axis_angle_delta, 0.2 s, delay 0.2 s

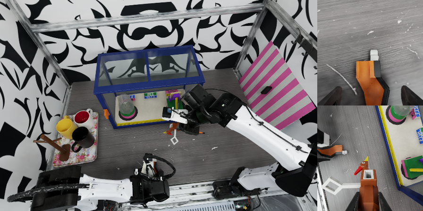R 223 -69 258, 23 44 -86, 96 -23 14, 26. L 113 66 44, 64 -19 -75, -23 -97 5, 78. Camera -93 30 889, 56 -4 -83, -10 -99 -3

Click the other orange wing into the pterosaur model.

right position: 0.0 0.0 0.0; rotation: 0.66 0.58 0.48 0.1; gripper: 0.0
left position: 0.2 0.1 0.1; rotation: 0.25 -0.87 0.42 6.3; gripper: 7.9
